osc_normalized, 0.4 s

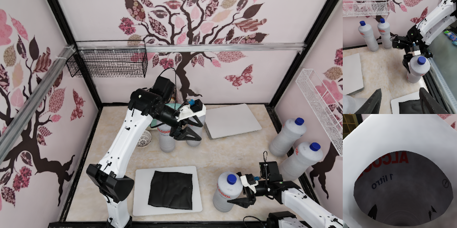R 127 -126 150, -2 99 -14, 100 1 -4, 77. L 246 4 397, -18 -85 -49, -98 20 2, 54. Camera -128 87 918, 66 1 -75, -1 -100 -2

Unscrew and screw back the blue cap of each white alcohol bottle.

[-0.006, -0.003, -0.063, 0.001, -0.002, 0.003, 0.22, 0.002, 0.000, -0.002, 0.000, 0.000, 0.000, -0.15]
